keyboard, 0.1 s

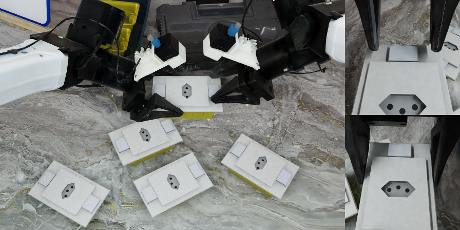R 83 579 430, -77 64 0, -1 0 100, 48. L 9 604 431, 86 50 0, 0 -1 -100, 77. Camera 746, 1 84 54, 100 -1 0

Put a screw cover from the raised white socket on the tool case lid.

R> f3 x1 L> x41
